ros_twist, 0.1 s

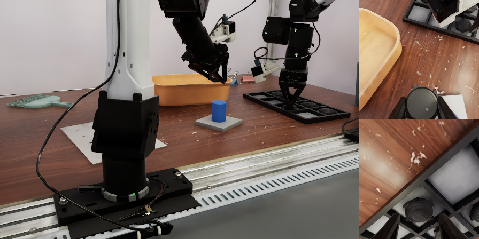R 229 -228 31, 4 1 -100, 68 -73 2, 50. L 280 -21 106, 25 -60 -76, -95 -32 -6, 38. Camera -429 419 266, 86 -41 -32, -43 -90 0

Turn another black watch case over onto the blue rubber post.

right_twist: {linear: {x: 0.000, y: 0.000, z: 0.000}, angular: {x: 0.00, y: 0.00, z: 0.00}}
right_gripper: {position: 0.048}
left_twist: {linear: {x: 0.127, y: -0.069, z: -0.007}, angular: {x: 0.04, y: -0.05, z: -0.18}}
left_gripper: {position: 0.031}
